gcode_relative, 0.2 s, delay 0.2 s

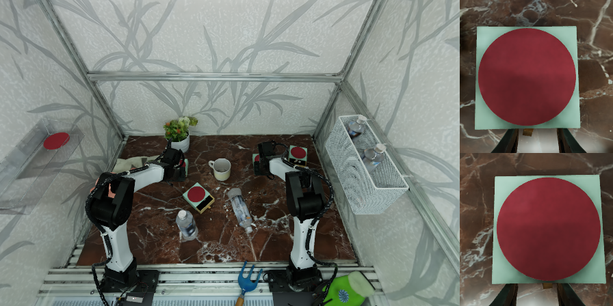R 482 -227 29, 46 1 -89, 2 -100 0, 41. L 446 194 30, 46 0 -89, 3 -100 1, 40. Camera -114 -55 896, 63 -1 -77, 0 -100 1

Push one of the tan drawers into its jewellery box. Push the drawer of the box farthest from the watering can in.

T1 G91 G1 X-0.3 Y0.0 Z-0.3 A0.0 B0.0 C0.0 S40.0
T2 G91 G1 X0.0 Y0.0 Z0.0 A0.0 B0.0 C0.0 S40.3
